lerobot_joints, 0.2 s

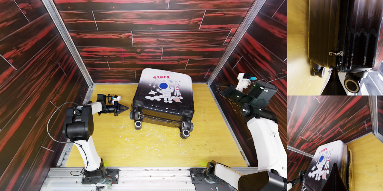R joints -23 69 67 -17 -36 29, 380 -352 349, 93 25 -28, 2 -77 -63, 0. L joints 6 115 67 -25 78 -18, 387 181 118, 16 -97 -20, 5 -19 98, 0. Camera -46 58 797, 63 0 -78, 0 -100 -1
{"right_j1.pos": -22.9, "right_j2.pos": 69.3, "right_j3.pos": 66.5, "right_j4.pos": -17.0, "right_j5.pos": -36.0, "right_j6.pos": 29.3, "right_grip.pos": 0, "left_j1.pos": 6.1, "left_j2.pos": 115.3, "left_j3.pos": 67.1, "left_j4.pos": -24.8, "left_j5.pos": 78.4, "left_j6.pos": -18.1, "left_grip.pos": 0}

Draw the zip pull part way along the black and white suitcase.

{"right_j1.pos": -22.9, "right_j2.pos": 69.3, "right_j3.pos": 66.5, "right_j4.pos": -17.0, "right_j5.pos": -35.9, "right_j6.pos": 29.3, "right_grip.pos": 0, "left_j1.pos": 1.8, "left_j2.pos": 113.8, "left_j3.pos": 63.2, "left_j4.pos": -10.0, "left_j5.pos": 78.3, "left_j6.pos": -30.0, "left_grip.pos": 0}
